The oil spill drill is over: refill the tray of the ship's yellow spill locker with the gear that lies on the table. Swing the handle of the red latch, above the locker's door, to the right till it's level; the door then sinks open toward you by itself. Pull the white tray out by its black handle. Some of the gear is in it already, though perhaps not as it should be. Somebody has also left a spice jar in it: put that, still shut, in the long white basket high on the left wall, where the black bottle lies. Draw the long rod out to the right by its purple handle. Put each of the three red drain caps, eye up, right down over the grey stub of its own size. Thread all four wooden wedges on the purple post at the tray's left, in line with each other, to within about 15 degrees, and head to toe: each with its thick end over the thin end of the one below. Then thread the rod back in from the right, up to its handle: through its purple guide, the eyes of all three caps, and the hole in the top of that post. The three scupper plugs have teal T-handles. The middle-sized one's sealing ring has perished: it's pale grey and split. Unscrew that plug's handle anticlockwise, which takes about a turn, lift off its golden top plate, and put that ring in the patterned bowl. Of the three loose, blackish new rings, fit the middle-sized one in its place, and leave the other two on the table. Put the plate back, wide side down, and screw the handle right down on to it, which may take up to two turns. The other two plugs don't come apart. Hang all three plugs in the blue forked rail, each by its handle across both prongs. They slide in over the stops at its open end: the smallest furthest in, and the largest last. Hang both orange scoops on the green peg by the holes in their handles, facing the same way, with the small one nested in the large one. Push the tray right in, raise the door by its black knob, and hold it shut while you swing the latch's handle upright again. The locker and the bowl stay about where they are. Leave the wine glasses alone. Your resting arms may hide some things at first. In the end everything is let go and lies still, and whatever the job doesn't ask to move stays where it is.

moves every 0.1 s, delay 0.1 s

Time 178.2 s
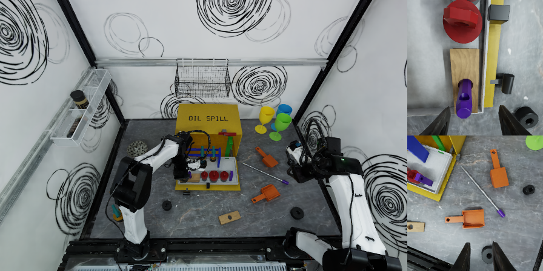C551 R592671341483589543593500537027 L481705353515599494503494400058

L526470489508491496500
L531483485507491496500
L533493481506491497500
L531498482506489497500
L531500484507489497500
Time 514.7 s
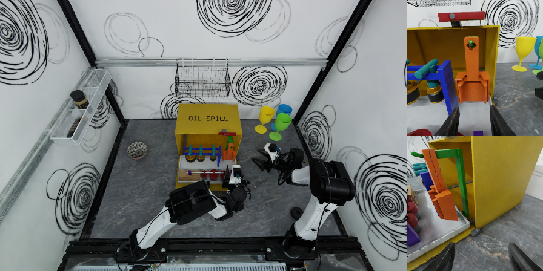C551 R569700381421522558559500580065 L536695361499500600600502501036

L497483490501500496500
L498483490501500496500
L497483492501500496500
L497485494501500497500
L496487496501500497500
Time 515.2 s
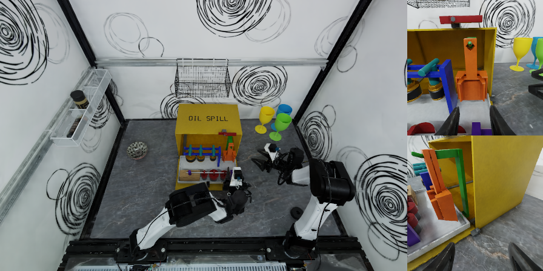C551 R569700381421522558559500580065 L537694357500500600600501500036

L496487497501500497500
L496487497501500497500
L496486497501500497500
L497487498501500497500
L499491498
L500497499
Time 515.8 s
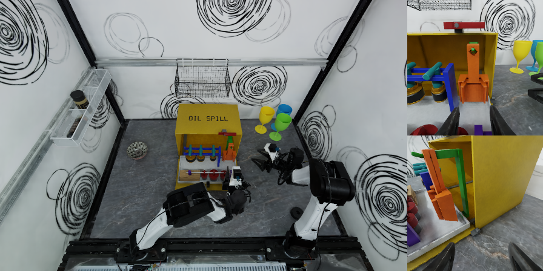C551 R569700381421522558559500580065 L536691357499499600600500501036

hold
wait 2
R499498500496502502500 L497501499498500501500
R498497500493504504500 L495502497496500502500
R495494500487508506492 L489503494491500503491
R493490499483511509492 L485504491488500504491
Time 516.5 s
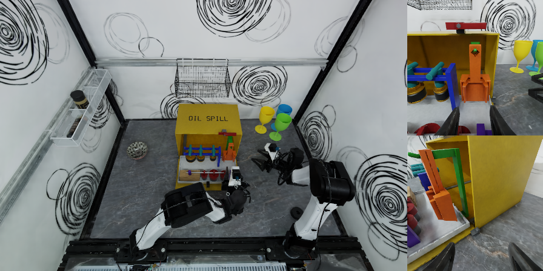C551 R569701381423523559561504579064 L534691356500501600600500500034

R491483499482513510489 L481507488485500504490
R489480499481514512493 L478514486484500504495
R489479499480516513488 L475523484482500505493
R488480498480517515491 L473529482481500506495
R488480497480517516488 L470535479477501505490
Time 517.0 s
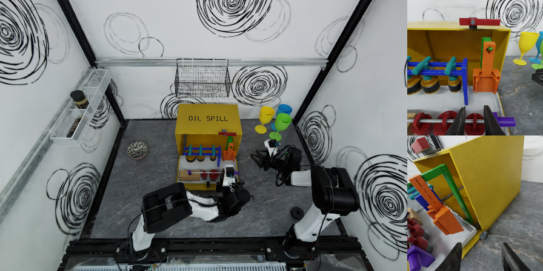C551 R565696380429527565571527566046 L527688351499516599600498501020

R489480497481518517492 L466539476475501503493
R494486499486514512500 L473533481480501503500
R494486499487514512491 L474537481480501502500
R494485499487514513491 L476541480479501500500
R493485497490512512500 L479535483482501500500
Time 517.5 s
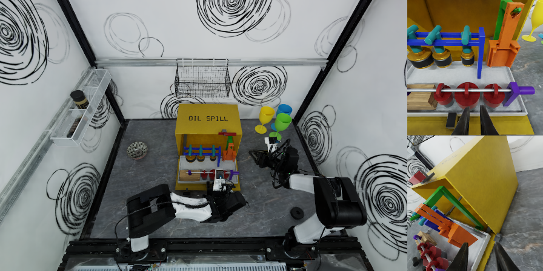C551 R561691379436530571574550545030 L518698345501538592600498500012

R492481497491513513492 L480537485484501499495
R492481497490514515492 L482539487486501498500
R493484498492511512500 L485533490489500499500
R493481498492513514492 L491527499493500499500
R493480498491514516492 L496523508496500499500
